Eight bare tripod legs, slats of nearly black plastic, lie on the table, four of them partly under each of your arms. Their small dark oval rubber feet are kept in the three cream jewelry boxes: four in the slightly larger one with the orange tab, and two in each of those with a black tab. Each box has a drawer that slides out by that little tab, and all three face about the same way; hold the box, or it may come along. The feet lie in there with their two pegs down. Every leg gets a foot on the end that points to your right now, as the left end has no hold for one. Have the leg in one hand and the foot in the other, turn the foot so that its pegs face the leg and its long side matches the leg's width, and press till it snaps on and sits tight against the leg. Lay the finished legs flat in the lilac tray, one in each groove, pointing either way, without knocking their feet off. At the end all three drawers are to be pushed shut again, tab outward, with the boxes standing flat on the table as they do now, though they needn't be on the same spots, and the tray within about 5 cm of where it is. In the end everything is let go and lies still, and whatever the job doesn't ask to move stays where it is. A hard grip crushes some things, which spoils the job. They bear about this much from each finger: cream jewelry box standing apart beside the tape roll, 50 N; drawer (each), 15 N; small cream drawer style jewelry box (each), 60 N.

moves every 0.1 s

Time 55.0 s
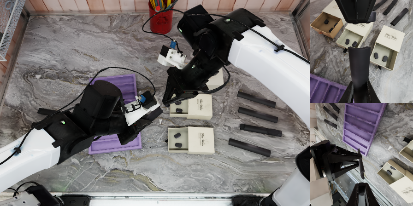C566 R497630306444579475574561528010 L493647301569567528540496408020

R499507501
R498509502
R498508502
R498506502
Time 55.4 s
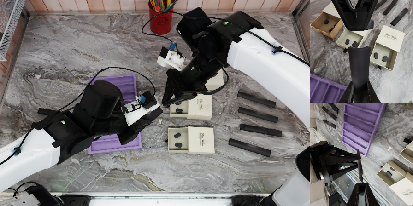C566 R497632306444579475574561528010 L493647301569567528540496408020

R498506501
R498505501
R499504501
R500503501
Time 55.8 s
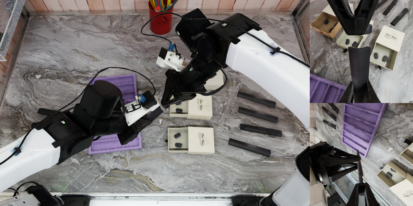C566 R496632306444579476574561528010 L493647301569567528540496408020

R500503501
R500503501
R500503501
R500502501
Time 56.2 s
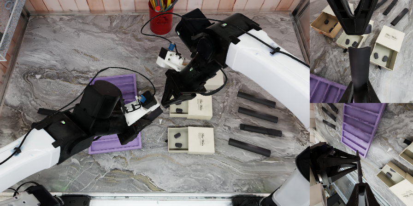C566 R496633306444579476574561528010 L493647301569567528540496408020

R500502501
R499503500
R497505499
R497505499
R497506499
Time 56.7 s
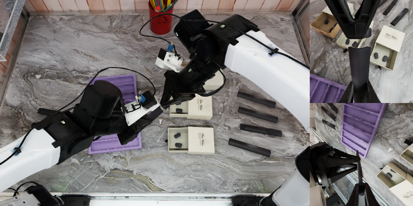C566 R496633306444579476574561528010 L493647301569567528540496408020

R498505500
R498505500
R498506499
R498507499
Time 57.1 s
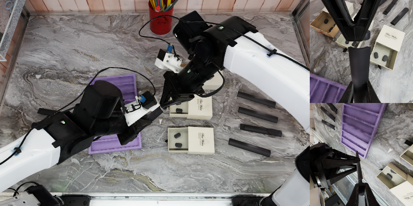C566 R496634306444580476575560528010 L493647301569567527540496409020

R498506499
R498503500
R498502499
R498502499
R499502499
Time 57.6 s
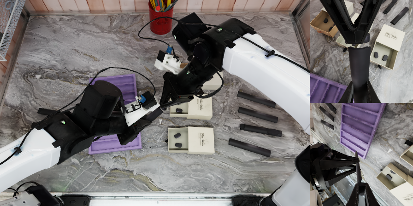C566 R495635306445580476575560528010 L493648301569567527540496409020

R499501500
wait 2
R498503499
R497505498
R495507497
R494509497
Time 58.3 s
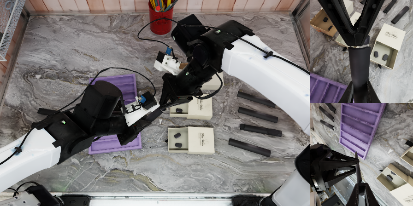C566 R495636306444580476575560528010 L493648300568568527540496409020

R493509496 L501498501
R493508496 L501497501
R495506497 L502497501
R496504498 L503495502
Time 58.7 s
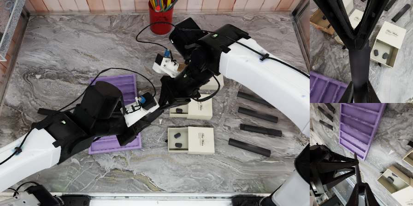C566 R494638305444580477575560527010 L492649300567569527541495409020

R498501499 L503495502502501498490
R500499500 L503494502502501498490
R501496501 L503495502502501498490
R502494502 L504495502
R502494502 L503495502
R502496501 L503496501
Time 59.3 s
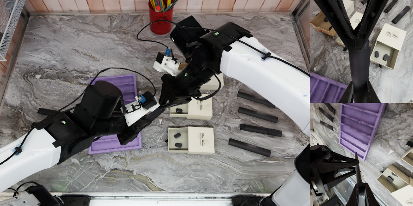C566 R494637306444580477575560527010 L493648301568568528541496409020

R501498500 L501498500
L501498499
hold
hold
hold
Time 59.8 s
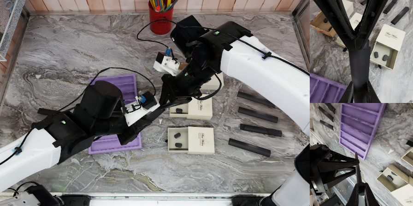C566 R494636306445580476575560528010 L493648301569567527540496409020

hold
hold
hold
hold
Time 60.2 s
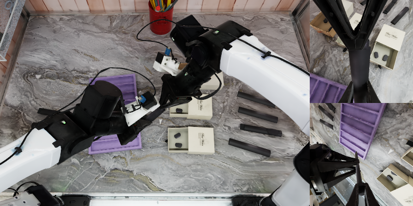C566 R494636306445580476575560528010 L493648301569567527540496408020

R500499500500500501522
R500499500500500501522
R500500501500500500518
L497504498
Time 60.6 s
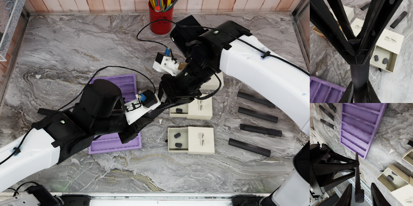C566 R494637305444579475574561528031 L494645302570565529539498408020

L496508497497499503490
L496509496497499503490
R500497501 L496508497497499503490
R501497501 L496508497497499503490
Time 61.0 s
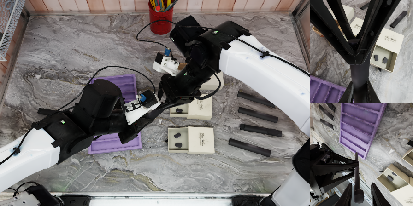C566 R494637306445579475574561528031 L494646301570566528539497408020

R505493502 L495508497498499502490
R509489504 L495508498
R516481507 L494508498
R523475510 L493510497
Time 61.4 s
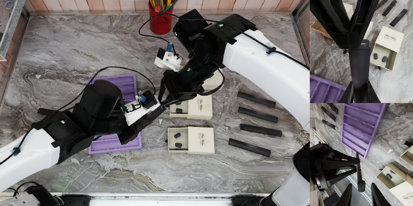C566 R496632308444579476574561529031 L493647301569567527540496408020

R524486513503495499500 L488513503498501505490
R522499513505489498500 L484513512497503508490
R518515513508483496500 L480514521495505512490
R517523516511480495500 L479515525493507514490
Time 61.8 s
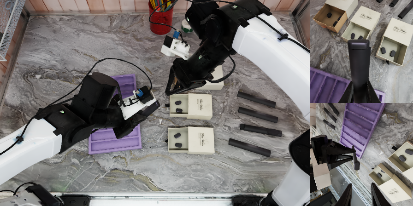C566 R501630313445580477570559539031 L489650306564573526540498408020

R518524518514479494500 L479515522492509515490
R519522520517479494500 L478517517492509515490
R519521522518479494500 L477518514491510516490
R519521523519479493500 L476519514491510516490
